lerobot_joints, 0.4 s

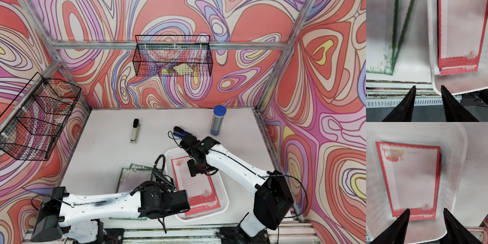R joints 40 92 75 -69 10 25, 245 -133 123, 16 -8 -98, 25 -96 12, 65. L joints -80 88 69 -61 -14 -89, 94 12 117, 26 -12 -96, 17 -97 16, 48. Camera -99 -41 883, 64 -1 -77, -1 -100 0
{"right_j1.pos": 40.4, "right_j2.pos": 92.2, "right_j3.pos": 74.8, "right_j4.pos": -69.0, "right_j5.pos": 9.7, "right_j6.pos": 25.0, "right_grip.pos": 71, "left_j1.pos": -80.0, "left_j2.pos": 88.3, "left_j3.pos": 68.8, "left_j4.pos": -60.5, "left_j5.pos": -13.9, "left_j6.pos": -88.8, "left_grip.pos": 52}

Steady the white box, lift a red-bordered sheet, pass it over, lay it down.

{"right_j1.pos": 40.4, "right_j2.pos": 90.7, "right_j3.pos": 75.0, "right_j4.pos": -69.6, "right_j5.pos": 9.4, "right_j6.pos": 24.5, "right_grip.pos": 72, "left_j1.pos": -83.0, "left_j2.pos": 91.1, "left_j3.pos": 71.8, "left_j4.pos": -61.3, "left_j5.pos": -17.0, "left_j6.pos": -97.5, "left_grip.pos": 51}
